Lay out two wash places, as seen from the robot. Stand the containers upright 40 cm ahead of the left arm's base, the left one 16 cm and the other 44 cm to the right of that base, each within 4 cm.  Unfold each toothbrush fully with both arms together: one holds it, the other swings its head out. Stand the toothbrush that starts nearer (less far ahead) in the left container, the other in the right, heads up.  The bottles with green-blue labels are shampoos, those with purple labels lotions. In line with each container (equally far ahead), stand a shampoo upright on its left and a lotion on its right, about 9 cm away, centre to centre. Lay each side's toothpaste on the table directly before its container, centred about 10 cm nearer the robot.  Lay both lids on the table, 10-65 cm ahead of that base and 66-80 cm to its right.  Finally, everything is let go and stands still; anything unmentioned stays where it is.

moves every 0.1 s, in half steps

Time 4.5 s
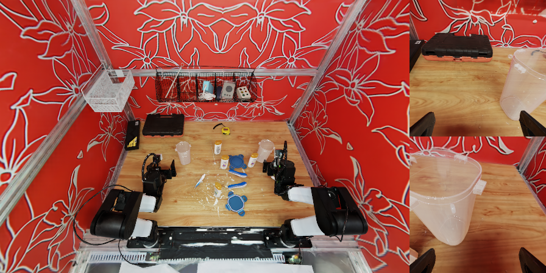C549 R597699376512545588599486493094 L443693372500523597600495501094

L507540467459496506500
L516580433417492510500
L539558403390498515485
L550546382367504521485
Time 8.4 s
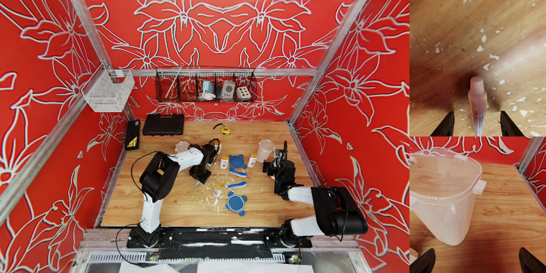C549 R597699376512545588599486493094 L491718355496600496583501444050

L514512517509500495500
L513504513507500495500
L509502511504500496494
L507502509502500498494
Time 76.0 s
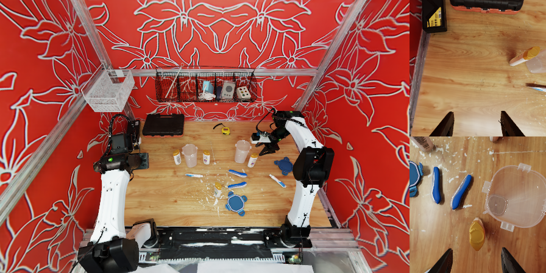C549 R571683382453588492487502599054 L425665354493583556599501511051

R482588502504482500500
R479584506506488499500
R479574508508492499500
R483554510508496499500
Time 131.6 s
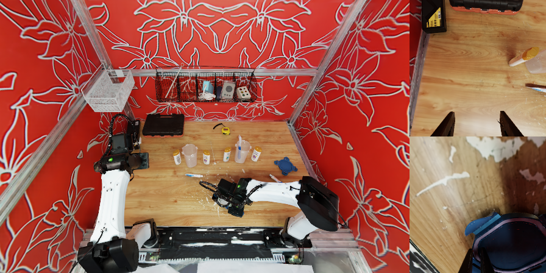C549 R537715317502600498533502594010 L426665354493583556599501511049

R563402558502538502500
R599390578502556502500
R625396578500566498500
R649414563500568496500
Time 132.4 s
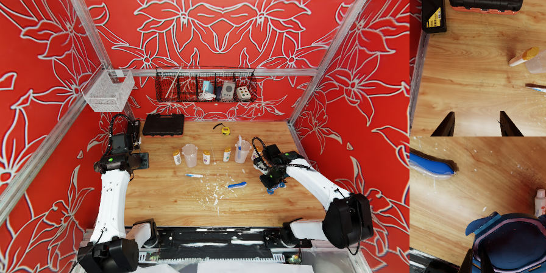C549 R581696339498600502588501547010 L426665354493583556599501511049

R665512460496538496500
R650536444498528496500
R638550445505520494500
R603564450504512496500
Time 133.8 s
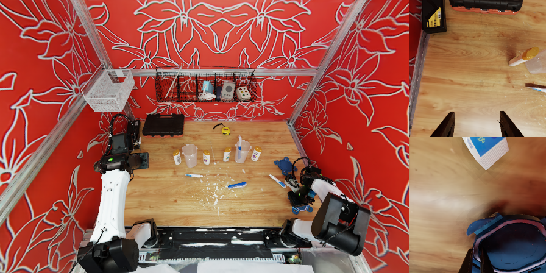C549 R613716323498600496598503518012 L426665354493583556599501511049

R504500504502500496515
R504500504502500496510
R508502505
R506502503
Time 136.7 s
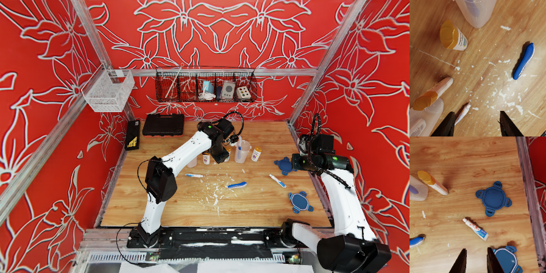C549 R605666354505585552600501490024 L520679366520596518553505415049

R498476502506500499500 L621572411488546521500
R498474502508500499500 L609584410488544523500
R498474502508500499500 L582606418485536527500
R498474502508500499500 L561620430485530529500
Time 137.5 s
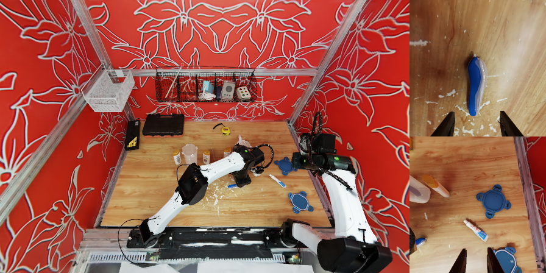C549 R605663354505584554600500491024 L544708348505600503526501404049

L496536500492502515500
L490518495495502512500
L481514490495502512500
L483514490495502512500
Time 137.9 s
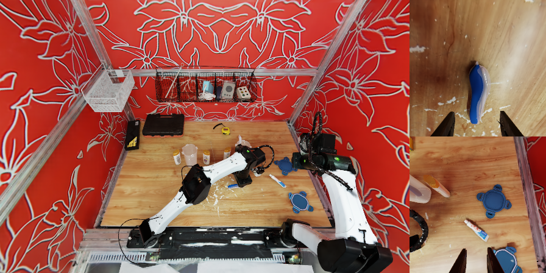C549 R605663354505584554600501490024 L545709349503600502526501404049

L485514490495502510500
L485514490495504510500
L489516493495502510500
L490514495497502508500
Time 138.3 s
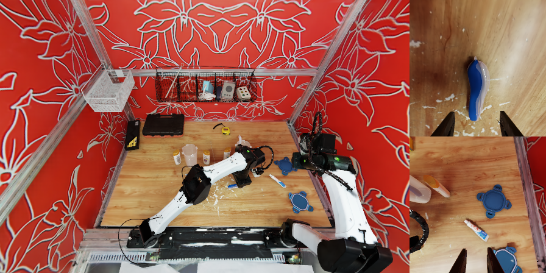C549 R605663354505584555600501490024 L544710349500600501526500403049

L494512497
L496504498
hold
hold
L500504500502504496500
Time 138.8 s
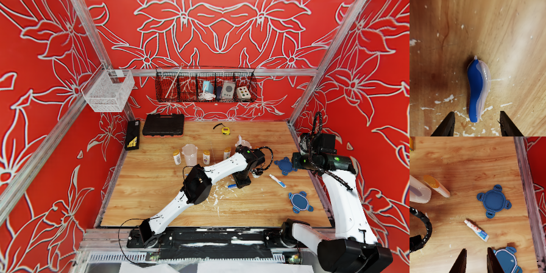C549 R605663354505584555600501490024 L543711348498600500525500403049

L498506502505508492500
L498530502503508494500
L507530507505506490500
L521510514507502487500
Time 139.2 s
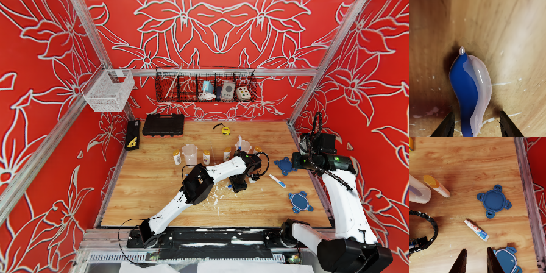C549 R605663354505584555600501490024 L539719346493600497522499402049

L521506514507500487500
L519506514505500490500
L519504514505500490500
L519504514505500490500
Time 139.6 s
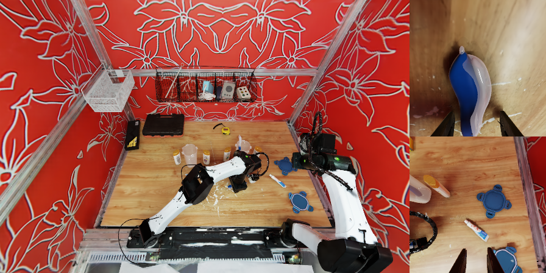C549 R605663354505584555600501490024 L539719346494600498522499402049

L519504514505500490500
L519504514505500490492
L519504512505500490492
L515504511503500492484
L508504505500500496484
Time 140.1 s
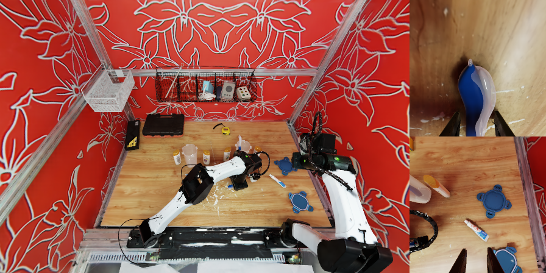C549 R605663354505584555600501490024 L541719348498600501521501402033

L504504502500500498484
L498504500498498500484
L496504500498498500485
L496504500498498500485
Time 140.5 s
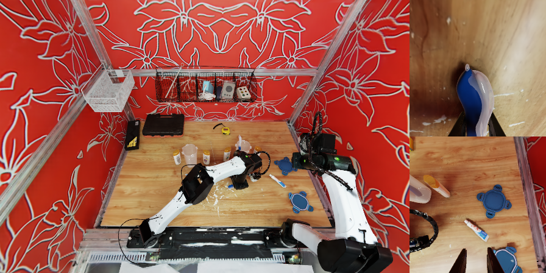C549 R605663354505584555600501490024 L542720348499600501521501402024

L494504497498498502492
L494504497498498502492
L494504497498498502492
L494504497
L494504497
L494504497
L494504497
L494504497
L494504497
L494504497
R454484516504494517500 L500462502501494494490
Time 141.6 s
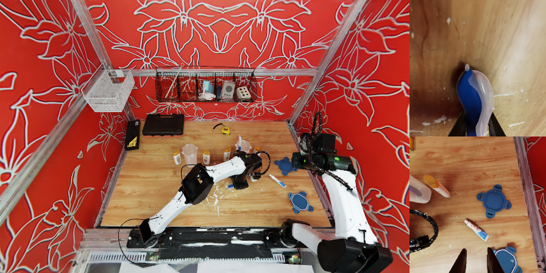C549 R604663354504584555600501491024 L542720348499600501521501402024

R408466533509488533500 L507420509505488486490
R359448541507480549507 L507372515505464468490
R334444538502476560507 L510324521507442450490
R325446519492474562508 L502286522507422430490
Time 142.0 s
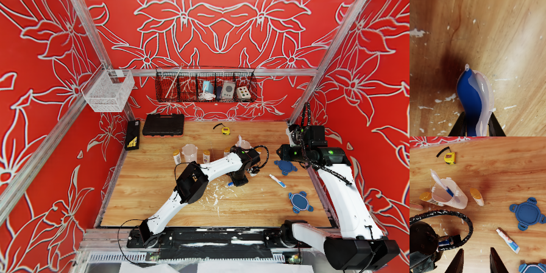C549 R583653360480578559598521505031 L541708350509600502537499407024

R325448501486472561505 L500274522506410416490
R327448481480472556506 L479288510498410413490
R330448468475470554500 L468300501494412413490
R334450452469470551500 L449312485488422418490
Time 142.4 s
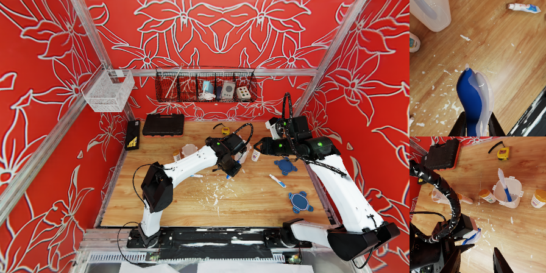C549 R555643358449572547586547521037 L532680350540591514570480431023

R339452442465470547500 L434314472486428420490
R352462433464470541500 L425328461487442428490
R362468432463472535500 L418344452488452437490
R394494456472482521500 L436380458493468451490
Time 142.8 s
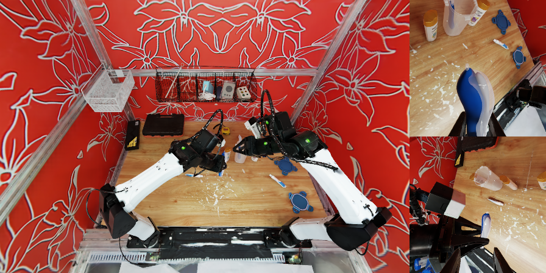C549 R531636348429565526570566527037 L517658344560576525577454456023

R418512480481490512500 L449414463495480465490
R451524503491496505500 L481460484496490483490
R472526515 L502492500496496496490
R486524517 L508500503
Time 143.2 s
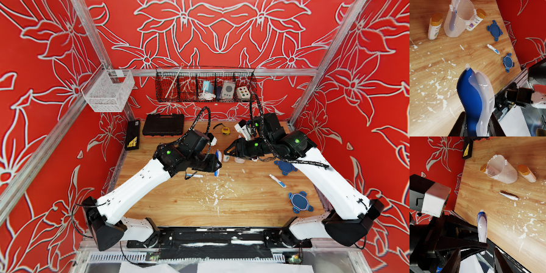C549 R523637346425563520567570527037 L513653341564571528575447461023

R491520513 L506494503
R491516511 L504484498
R493516511 L502480496
R493518509 L502480498
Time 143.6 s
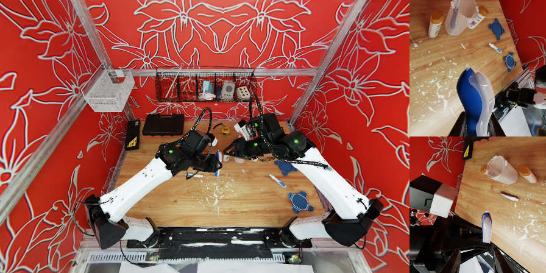C549 R523637346425563521566570527037 L514655341563573526576448462023

R493518509 L502480498
R495516508 L502480498
R495512506 L502480498
R498504504 L502482498
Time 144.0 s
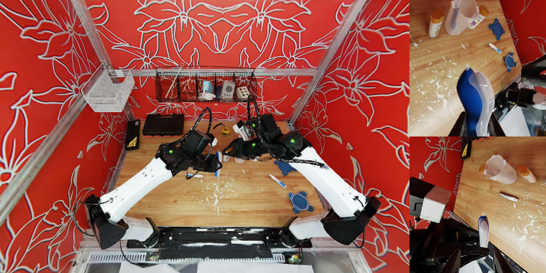C549 R522640348426564520567570526037 L514655341563573527576447463023

L500482500
L500482500
L500484500
L500490500
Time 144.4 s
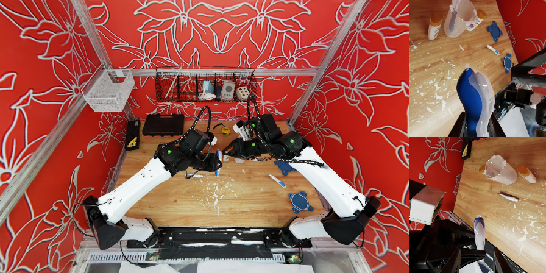C549 R522640348426564520567570526037 L514652341565571528575446462023

hold
hold
hold
R494508503500500498495
R487516509500500498495
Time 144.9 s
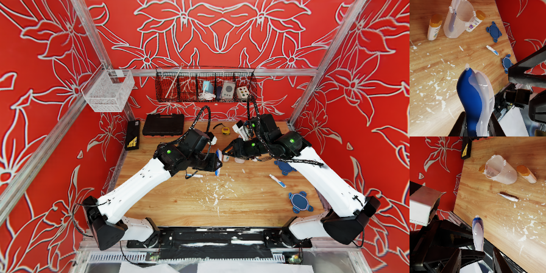C549 R521640348426564520567570526034 L514652341565571528575446462023

R479522512502500498495
R474526516502502500495
R481522512502502500495
R487514511
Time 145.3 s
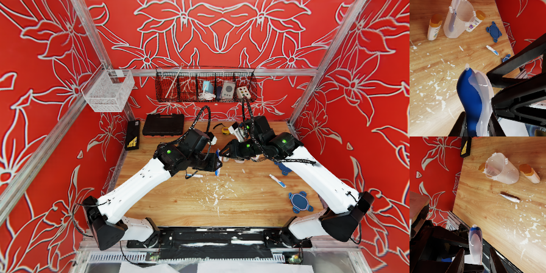C549 R518644349425564519566570526028 L514652341565571528575446462023

R495504508
R498502504
R500502504
R500504502
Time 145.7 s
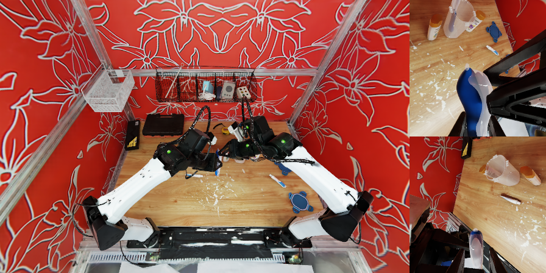C549 R518644350425563520566570527028 L514652341565571528575446462023

R500504502500502498495
R500504500500502498495
R502502500500502498495
R502502500500500498495
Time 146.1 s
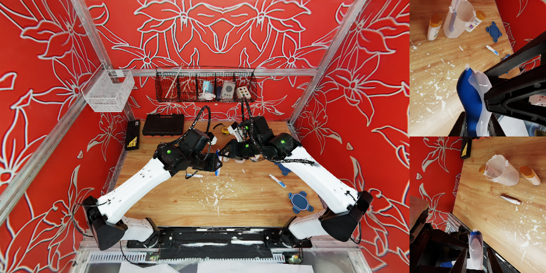C549 R518644350425563520566570526022 L514652341565571528575446462023

R500500500500500498495
R500500500500500500495
R500500500500500500495
R500500500500500500495
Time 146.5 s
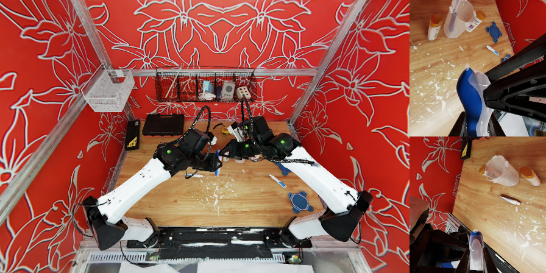C549 R517644350425563520566570527015 L514652342565571528575446462023

R502502500498500500495
R502502500498500498495
R502502500498500498495
R502502500498500498495
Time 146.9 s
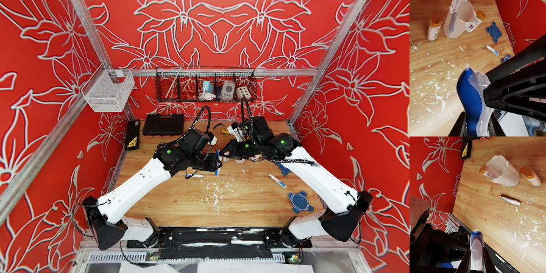C549 R517644350425563520566570527014 L514652342565571528575446462023

R502502500498500500509
hold
hold
hold
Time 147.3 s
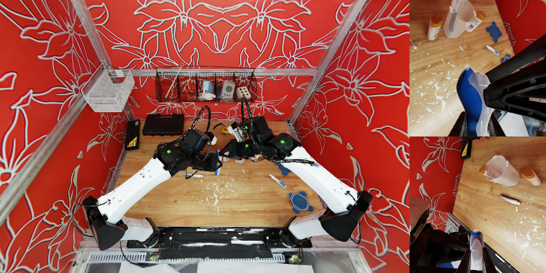C549 R517644350425563520566570527014 L514652341565571528575446462023

L500502500500502500523
L500502500500502500523
L502502500500502500516
R500492500
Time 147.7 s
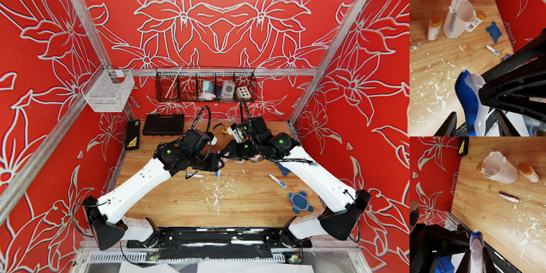C549 R517646349426565519568569525014 L514652341565571528575447462045

R500488500
R500488500
R491476493502480520500 L505476488500514476500
R483462486501460536500 L508448477501530452500
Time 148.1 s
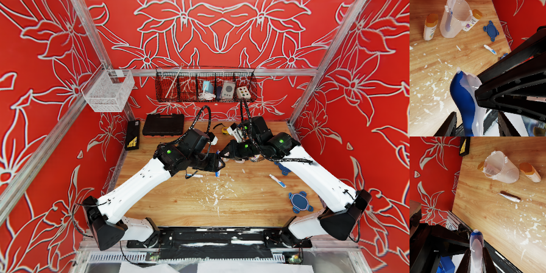C549 R517645350424563516565572527014 L514652341569568525572443460045

R485442485513450557500 L501438470501542432500
R486430479523446573500 L497424468502552418500
R486448481523446575500 L503434474502556416500
R485448485525446577500 L510444481502556416500
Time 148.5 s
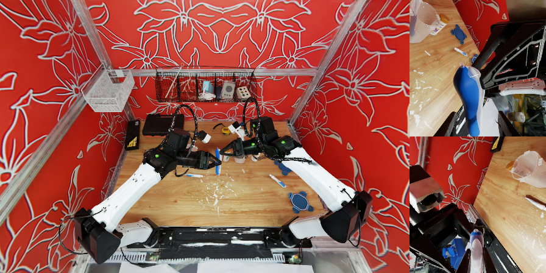C549 R517642350408538502536585538014 L513647341591540510540421453045

R487448485525450573500 L510454477503552424500
R494456479524452565500 L505454472503550430500
R498470482513464548500 L500466478499536448500
R499484486505474533500 L496480483493524465500
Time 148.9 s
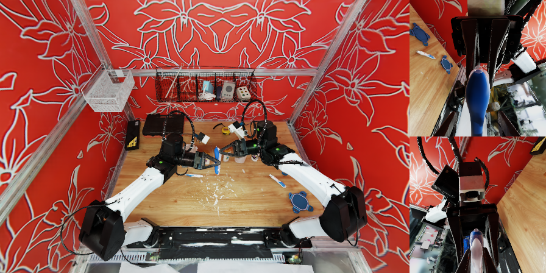C549 R516640350402513489507588546014 L514646339599513493508413452045

R499500492498486516500 L497492490491510485492
R500510496494494503500 L496502498490502497492
R500508500 L498504502494498501487
R500510500 L498508502494498503492
